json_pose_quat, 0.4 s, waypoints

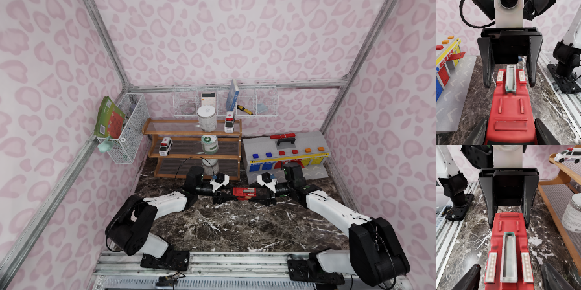R 239 -58 184, -1 96 -29, 100 0 -4, 57. L 237 19 182, 0 -99 -16, -100 -1 3, 42. Camera -133 25 898, 66 9 -74, 8 -100 -5
{"right": {"position": [0.239, -0.058, 0.184], "rotation": [0.431, -0.576, -0.561, -0.409], "gripper": 0.057}, "left": {"position": [0.237, 0.019, 0.182], "rotation": [0.465, 0.546, -0.530, 0.453], "gripper": 0.042}}

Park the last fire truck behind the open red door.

{"right": {"position": [0.239, -0.058, 0.182], "rotation": [0.431, -0.577, -0.561, -0.409], "gripper": 0.051}, "left": {"rotation": [0.465, 0.546, -0.529, 0.453], "gripper": 0.000}}
